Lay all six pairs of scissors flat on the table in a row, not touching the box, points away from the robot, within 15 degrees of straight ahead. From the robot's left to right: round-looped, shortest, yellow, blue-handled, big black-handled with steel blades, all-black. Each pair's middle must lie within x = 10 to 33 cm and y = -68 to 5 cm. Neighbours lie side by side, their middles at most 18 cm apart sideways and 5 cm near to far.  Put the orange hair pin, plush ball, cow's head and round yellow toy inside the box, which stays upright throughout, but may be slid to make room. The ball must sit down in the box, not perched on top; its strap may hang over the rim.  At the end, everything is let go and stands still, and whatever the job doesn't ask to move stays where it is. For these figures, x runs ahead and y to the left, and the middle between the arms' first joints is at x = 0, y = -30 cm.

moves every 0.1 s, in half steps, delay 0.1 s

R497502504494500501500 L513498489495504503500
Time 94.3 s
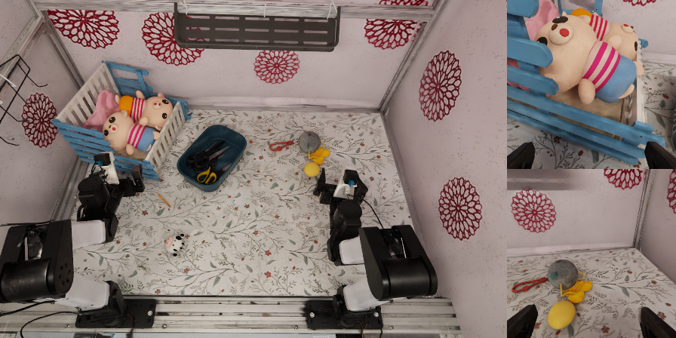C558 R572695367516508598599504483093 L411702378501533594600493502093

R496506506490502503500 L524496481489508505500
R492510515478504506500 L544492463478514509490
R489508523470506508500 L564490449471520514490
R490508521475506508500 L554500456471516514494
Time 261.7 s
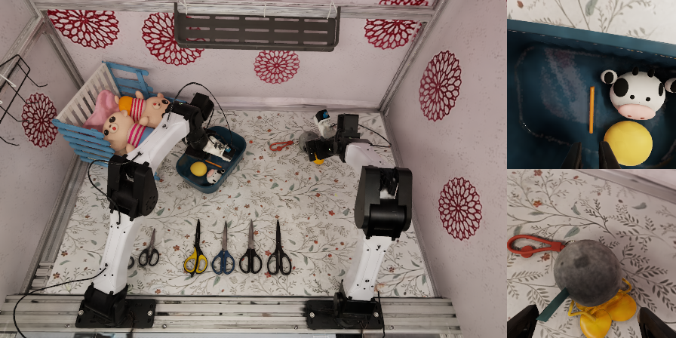C558 R563715408476576561593500536091 L471714389518598512458519411014

R485530538 L466422477517500494500
R485534538 L456438466513502496500
R485534534 L456456461510502497500
R485534532 L452460457510504497500
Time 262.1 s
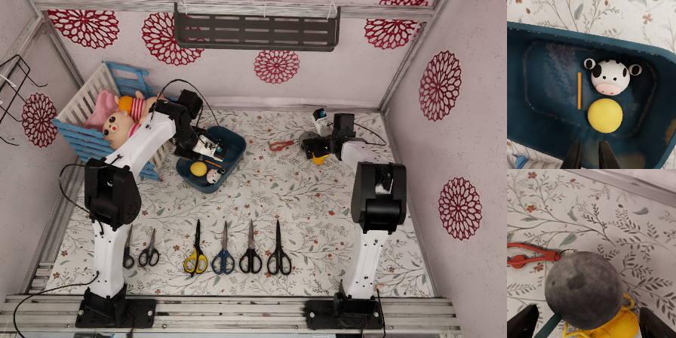C558 R562718412477575562594500535091 L465705382519597514460521411014

R484532530 L451462455512504496500
R483530533 L449466451512504496500
R486524527 L448464452512504496500
R489518519 L449466451512504496500
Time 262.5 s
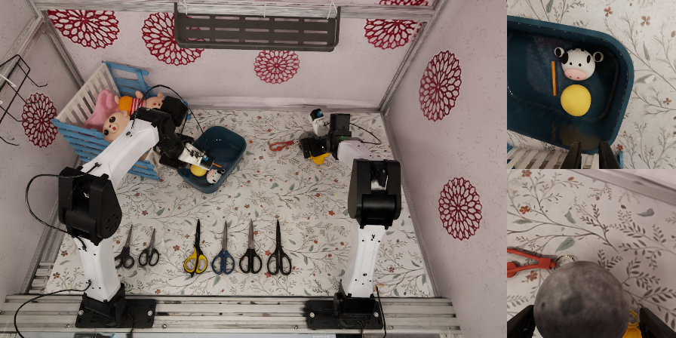C558 R561722415477575562594500535091 L456702372519597515460522411014

R491514513 L448470450512504496500
R493512512 L446472444510504497500
R493512512 L445472442510504497500
R493512508 L448474443510506497500
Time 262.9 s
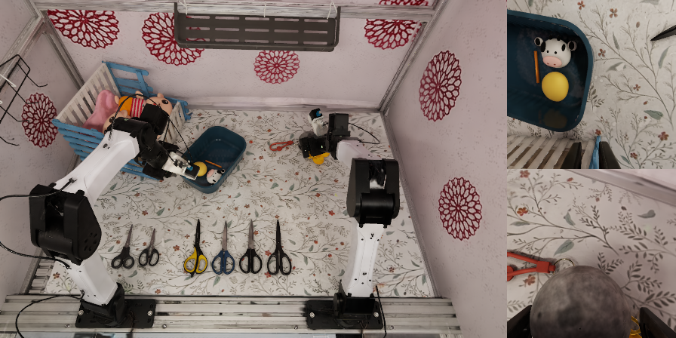C558 R561722416477575562594500535091 L447698362520596517461524411014

R496510504 L452476448508506498500
R498504501 L459480453506506499500
L466486459504506500500
L471492463
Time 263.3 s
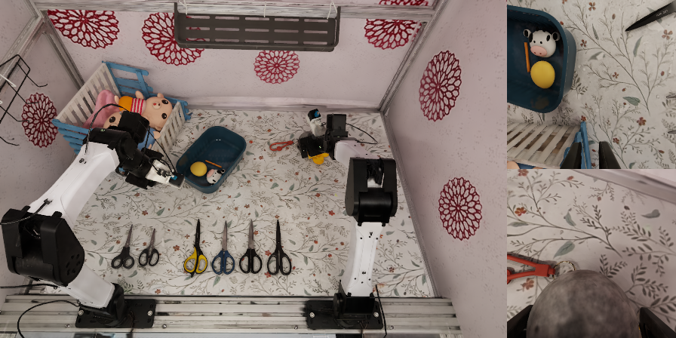C558 R560724417477575562594500535091 L440695355521596519461527412014

L475494468
L481494476
L485496478
L488496479
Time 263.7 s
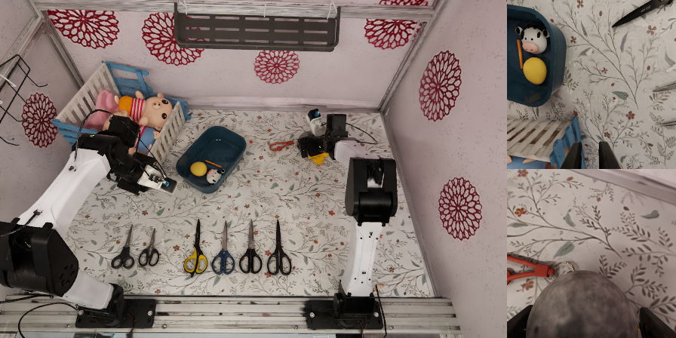C558 R560723417477575562594500535091 L437694352521596519460527412014

L485496478
L485496478
L485494478
L488496481
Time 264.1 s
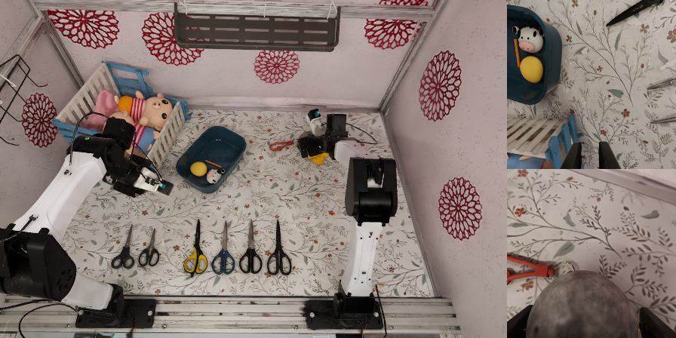C558 R560723417477575562594500535091 L436694349521596519460527412014

L491498487
L493500490
L496500491
L496500491
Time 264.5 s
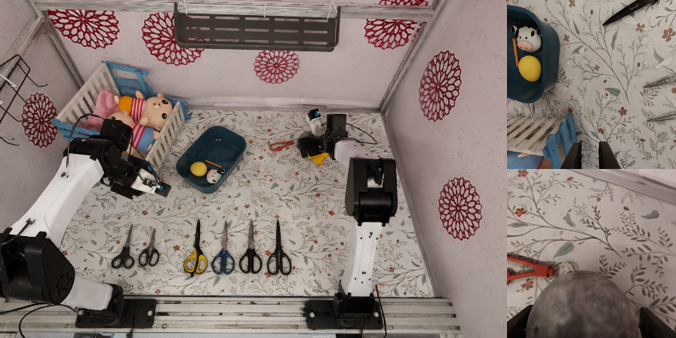C558 R560723417477575562594500535091 L435693349521596519460527413014

L496500493
L497498495
hold
hold
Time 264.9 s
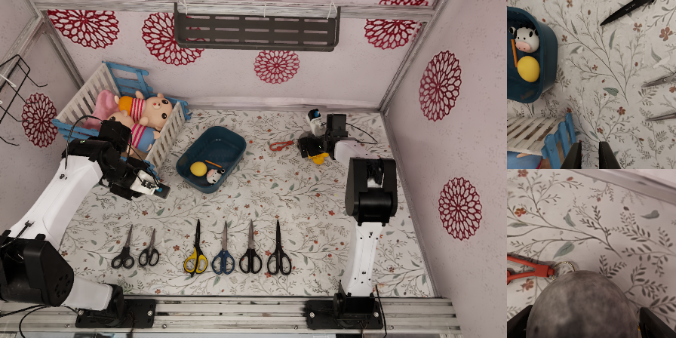C558 R560723417477575562594500535091 L435693348522596520459527413014

hold
hold
hold
R500500500500500500495
R500500500500500500495
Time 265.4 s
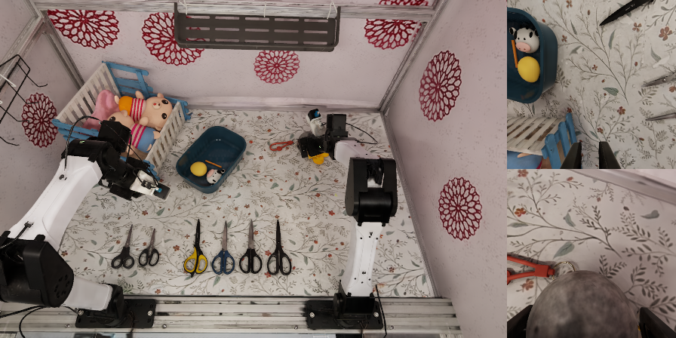C558 R560723417477575562594500535090 L434693348522596520458527413014

R500500500500500500493
R500500500500500500493
R500500500500500500493
R500500500500500500493
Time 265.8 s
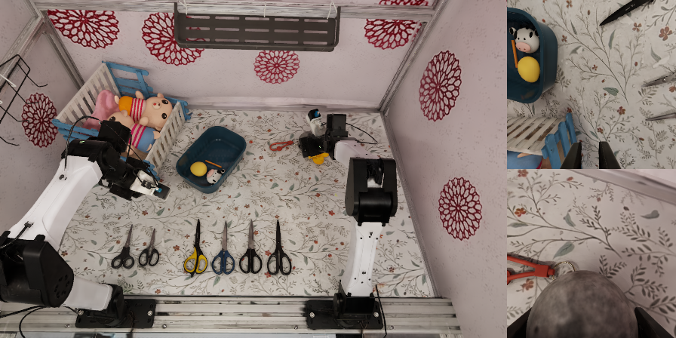C558 R560723417477575562594500535080 L434693348522596520458527413014

R500500500500500500493
R500500500500500500493
R500500500500500500493
R500500500500500500493
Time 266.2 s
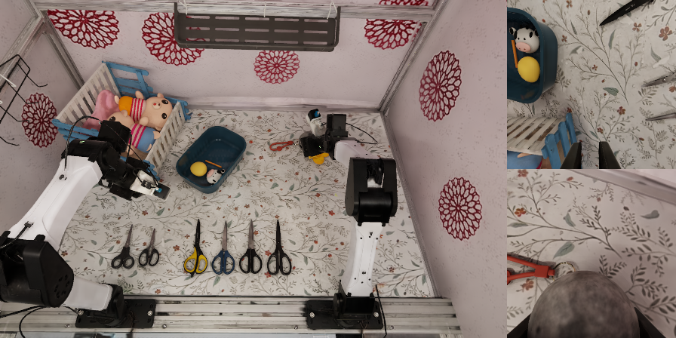C558 R560723417477575562594500535070 L434693348522596520458527413014

R500500500500500500493
R500500500500500500493
R500500500500500500493
R500500500500500500495
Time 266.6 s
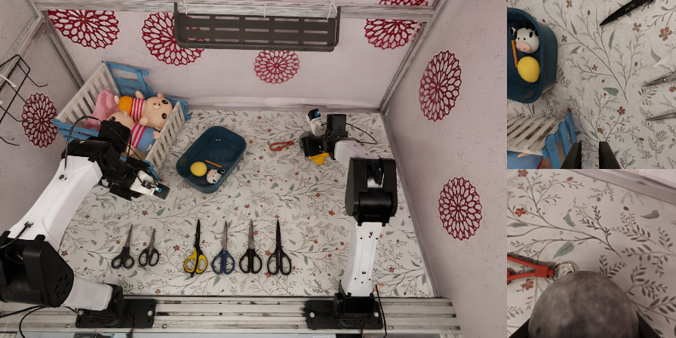C558 R560723417477575562594500535067 L434693348522596520458527413014

R500500500500500500495
R500482500500500500506
R500466500
R497440495
